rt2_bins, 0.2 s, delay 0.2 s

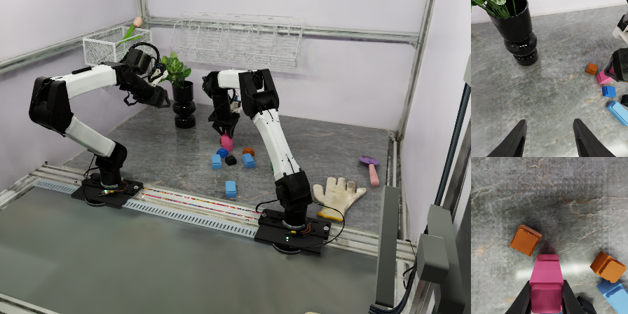R 361 35 65, 26 -3 -97, -13 -99 0, 31. L 267 248 201, 72 -16 -67, -21 -98 0, 53. Camera -901 -447 735, 82 29 -49, 33 -94 0

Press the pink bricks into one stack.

0 127 127 124 132 123 128 217 128 128 128 128 128 128 113
